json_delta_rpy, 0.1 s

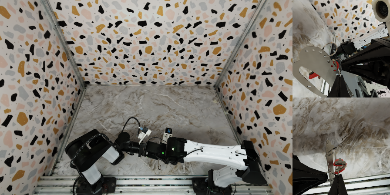R 131 -42 148, 42 1 -91, -17 -98 -9, 2. L 138 -8 133, -14 -99 -5, -50 3 87, 2. Camera -121 57 875, 64 -1 -76, 0 -100 2

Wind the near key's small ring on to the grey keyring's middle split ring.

{"right": {"grip": 0.00}, "left": {"position": {"x": -0.3, "y": -1.2, "z": 0.1}, "grip": 0.00}}
